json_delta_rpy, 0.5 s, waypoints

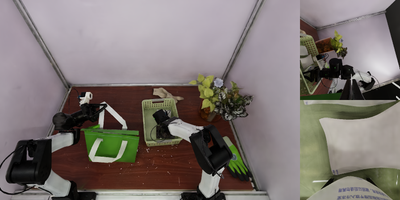R 337 -136 21, 33 -1 -94, -2 -100 0, 48. L 348 164 280, 38 -91 18, -29 7 96, 3. Camera -107 -59 885, 63 1 -77, 1 -100 -1

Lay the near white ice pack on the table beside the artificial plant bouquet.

{"right": {"position": {"x": -11.8, "y": -8.3, "z": 89.4}, "rotation": {"roll": 0.5, "pitch": 8.6, "yaw": 0.9}, "grip": 0.15}, "left": {"position": {"x": -0.7, "y": -0.3, "z": -0.3}, "rotation": {"roll": 0.1, "pitch": 0.0, "yaw": -0.2}, "grip": 0.00}}
